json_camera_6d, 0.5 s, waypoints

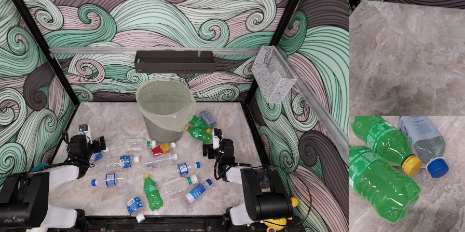R 202 143 935, -8 -33 94, 99 -11 5, 94. L -411 116 911, -16 -37 92, 98 -12 12, 94. Camera 881, 1 -65 -76
{"right": {"position": [0.202, 0.143, 0.935], "rotation": [-0.090, -0.938, -0.336, 0.992, -0.113, 0.049], "gripper": 0.094}, "left": {"position": [-0.411, 0.116, 0.911], "rotation": [-0.067, -0.922, -0.382, 0.985, -0.122, 0.123], "gripper": 0.094}}

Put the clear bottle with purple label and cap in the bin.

{"right": {"position": [0.093, 0.148, 0.885], "rotation": [-0.606, -0.779, -0.158, 0.757, -0.626, 0.187], "gripper": 0.094}, "left": {"position": [-0.411, 0.116, 0.911], "rotation": [-0.067, -0.922, -0.382, 0.985, -0.122, 0.123], "gripper": 0.094}}
